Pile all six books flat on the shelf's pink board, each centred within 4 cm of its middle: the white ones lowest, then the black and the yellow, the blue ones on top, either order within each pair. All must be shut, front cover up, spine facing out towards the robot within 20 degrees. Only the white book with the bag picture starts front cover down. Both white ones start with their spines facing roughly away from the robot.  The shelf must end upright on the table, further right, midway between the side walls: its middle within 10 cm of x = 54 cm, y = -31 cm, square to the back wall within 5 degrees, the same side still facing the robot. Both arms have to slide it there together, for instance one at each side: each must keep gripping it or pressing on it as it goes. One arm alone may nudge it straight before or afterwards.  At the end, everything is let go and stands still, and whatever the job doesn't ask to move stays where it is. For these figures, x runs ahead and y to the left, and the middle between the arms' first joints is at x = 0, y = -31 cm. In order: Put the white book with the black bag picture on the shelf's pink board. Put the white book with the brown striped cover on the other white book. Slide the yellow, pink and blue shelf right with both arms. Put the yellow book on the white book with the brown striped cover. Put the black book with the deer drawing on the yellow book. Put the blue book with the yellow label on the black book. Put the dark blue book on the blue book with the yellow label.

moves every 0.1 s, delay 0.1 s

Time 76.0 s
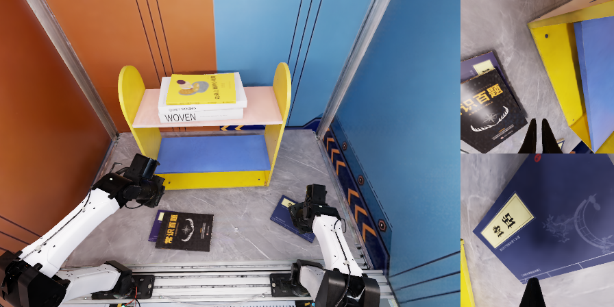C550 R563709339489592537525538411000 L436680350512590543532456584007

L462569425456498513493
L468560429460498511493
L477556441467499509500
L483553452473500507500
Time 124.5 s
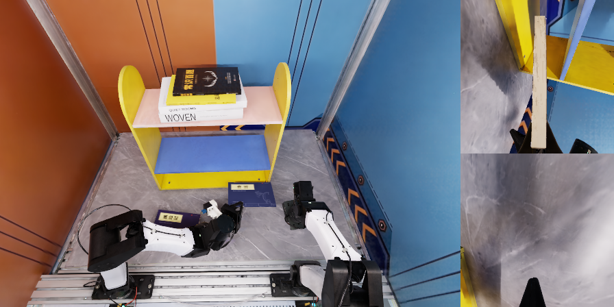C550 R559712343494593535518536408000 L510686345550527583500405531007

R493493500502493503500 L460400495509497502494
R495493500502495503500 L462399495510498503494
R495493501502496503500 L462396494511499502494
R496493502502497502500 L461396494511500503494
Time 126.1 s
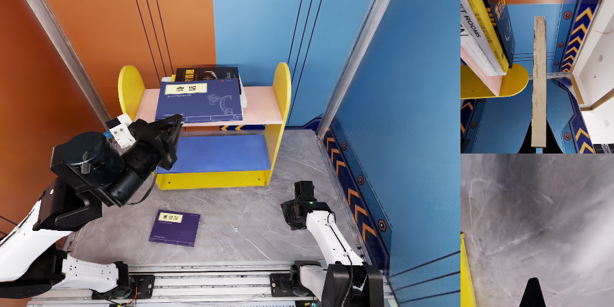C550 R556710342489593536525537411000 L473577338545496589501400495007

L497494497501503499494
L496491496501503498494
L496491496502503497494
L496491497502503497494
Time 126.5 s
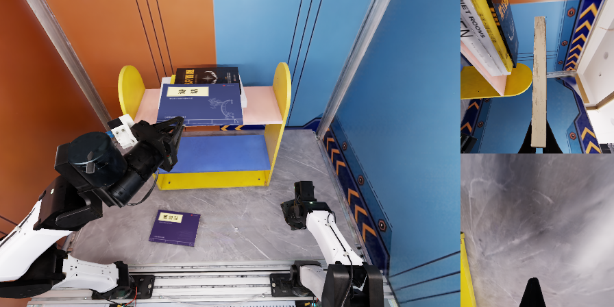C550 R556710342489593536525537411000 L474579338546498589504400495007

L496492498501502497494
L495492498501501497494
L495492497501500497494
L495493498501500497494
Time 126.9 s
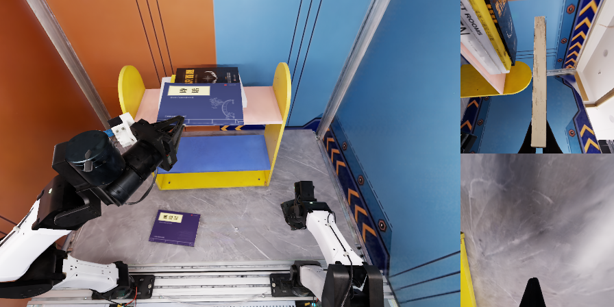C550 R556710342489593536525537411000 L474578338548497588504400495007

L496495498
L498496499
L500498500
hold
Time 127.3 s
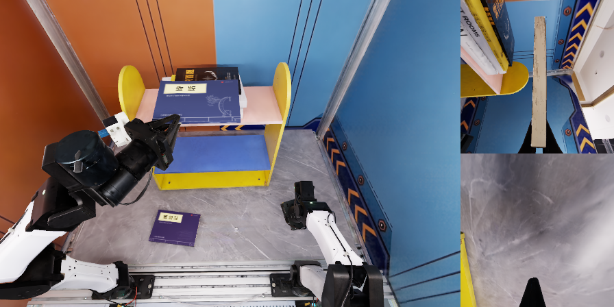C550 R556710342489593536525537411000 L472576337548495588501400494007

L502501501
L502501501
L502502501
L502502501
L502502501
L502502501
L502502501
L502502501
L501502501
hold
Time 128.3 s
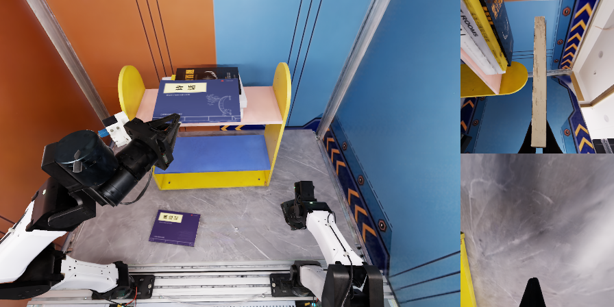C550 R556710342489593536525537411000 L472576337548495588501400494007

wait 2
L499502515
L499503529
L499505546
L503505553498504499494
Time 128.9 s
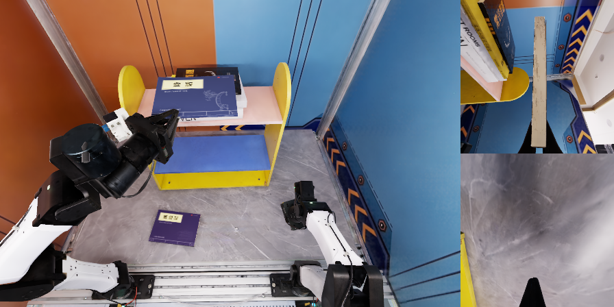C550 R556710342489593536525537411000 L470577344544496590502400494007

L506502555499506498494
L508499554499508497494
L508497551500509497494
L507495551501509496494
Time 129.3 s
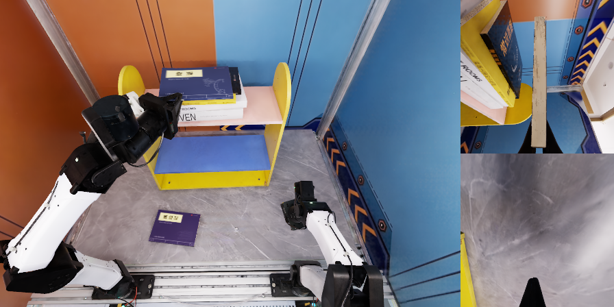C550 R556710342489593536525537411000 L469582366541500591504400499007

L505493551502508496494
L504492552502508496494
L504492545502507496494
L504494538501506497494
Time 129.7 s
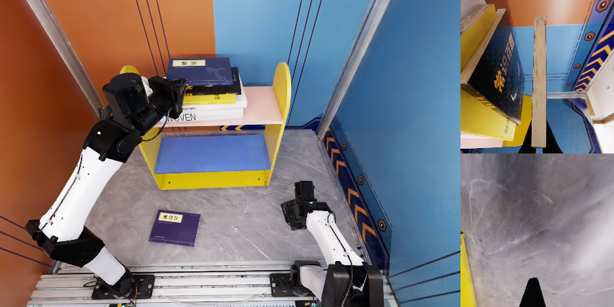C550 R556710342489593536525537411000 L468584386543502590503400501007

L504502520498506497494
L503508507495505497494
L501515498491504498494
L500519497490503498494
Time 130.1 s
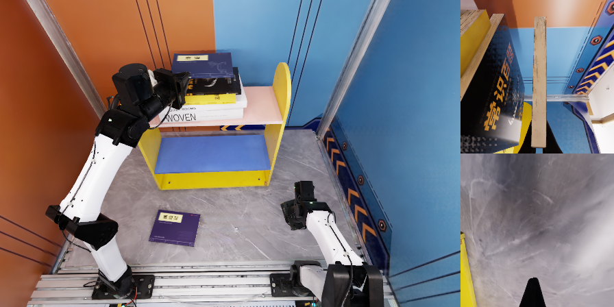C550 R556710342489593536525537411000 L469585395546503589501400503007

L499517497491502499494
L498512498494501500494
L498506496496501500494
L498502496
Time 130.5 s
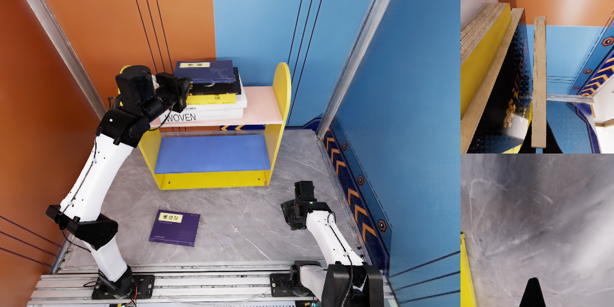C550 R556710342489593536525537411000 L470590395547509588500400509007

L497501497
L498500497
L498499497
L498498497
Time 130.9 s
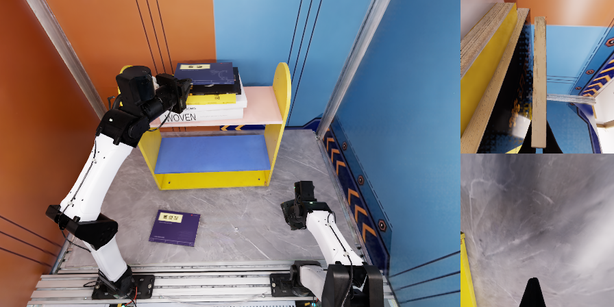C550 R556710342489593536525537411000 L469591395547510588501401511007

L498497497
L498496497
L498496497
L498496497
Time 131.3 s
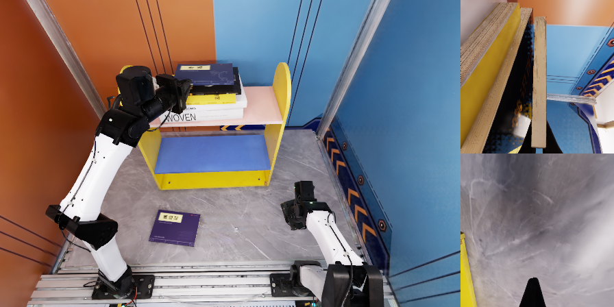C550 R556710342489593536525537411000 L469591395547511587501401512007

L498496497
L498496497
L499496498
L499498499
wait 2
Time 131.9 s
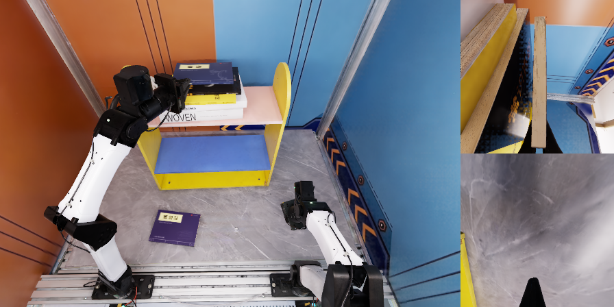C550 R556710342489593536525537411000 L469590394547510587500401511007

hold
L501500501500500500514
L500500501499500500506
L500499501499500500516
L501498501499500500509
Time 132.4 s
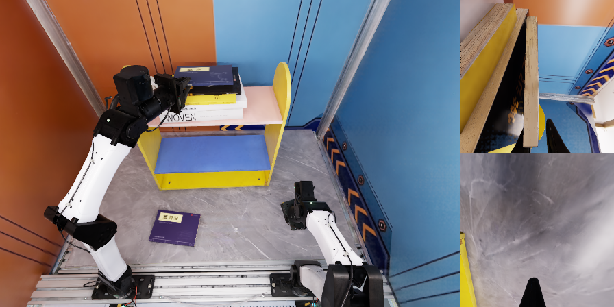C550 R556710342489593536525537411000 L469590394547510587500401511017

L490503459498500500507
L481512418497500501500
L478512409497499501500
L479486416504499497500
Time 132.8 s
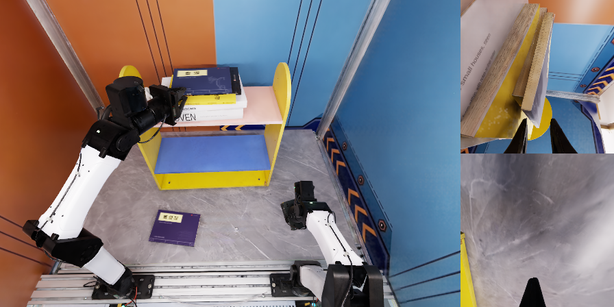C550 R556710342489593536525537411000 L466594380549515586502401516025

L483499449503497498500
L493538476496496503500
L511579500485498512500
L521595509479501518500
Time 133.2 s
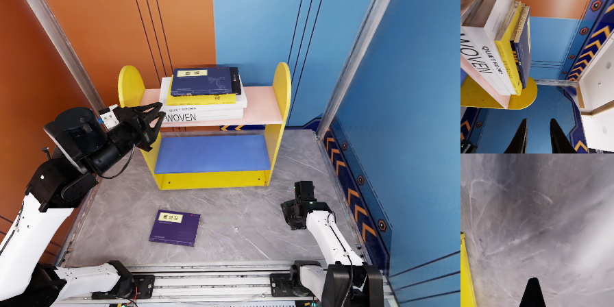C550 R556710342489593536525537411000 L458588356550505587497400508025

L521602509477503521495
L519610504474504524495
L515618496471506526494
L511619488470507528500
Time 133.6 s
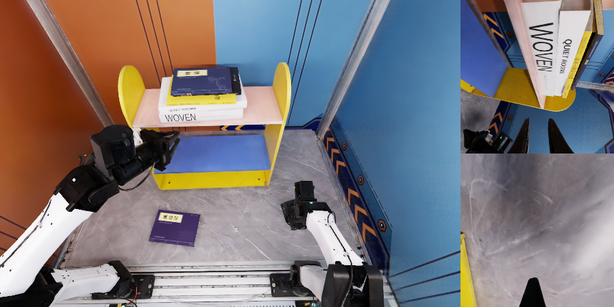C550 R556710342489593536525538411000 L463614357549529582512404527020

L504620480470508529495
L500622473469509530500
L492620465468509530494
L486616459468509530500
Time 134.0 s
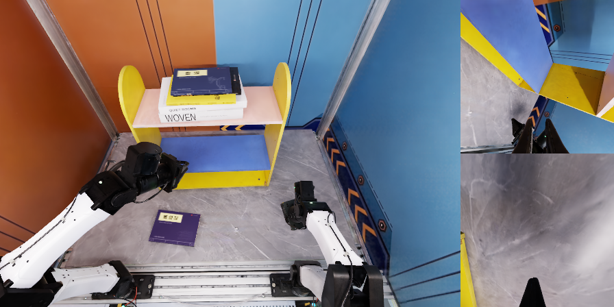C550 R556710342489593536525538411000 L465644352545559567534419548014

L478612451467509531500
L471609445466509531500
L463602438465509532500
L456597432464509532500
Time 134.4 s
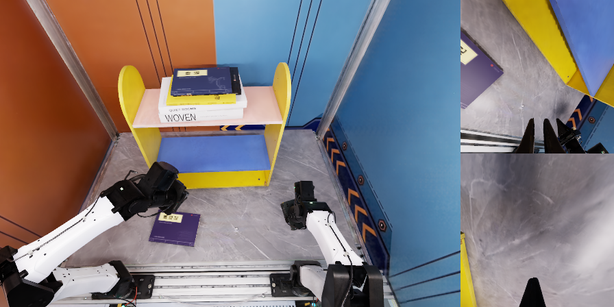C550 R556710342489593536525538411000 L460672341533583545553444564011

L450586428464509532495
L445578426464509532495
L448566434469508529493
L452558441473506526500
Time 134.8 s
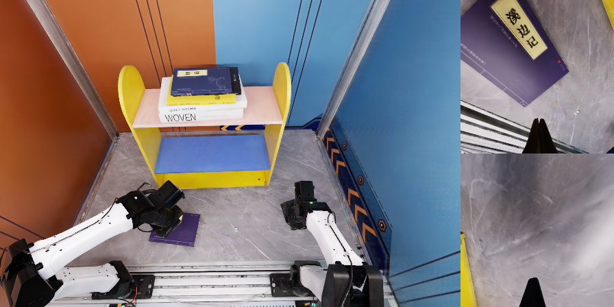C550 R556710342489593536525538411000 L451694325515597519566476571001

L464550456480505520500
L472546468485504515500
L479533477488503512500
L483522482490502510500
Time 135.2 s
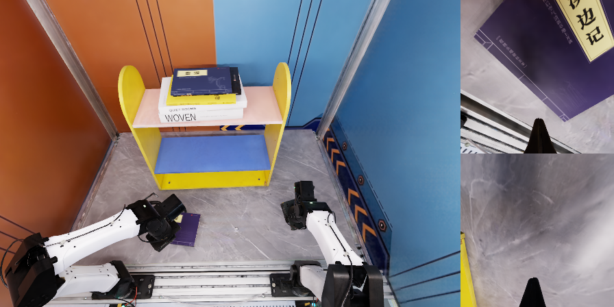C550 R556710342489593536525538411000 L444707316505600506570492571000

L484513483491502510500
L482512481491502510500
L480512480490502511500
L479512480490502512500
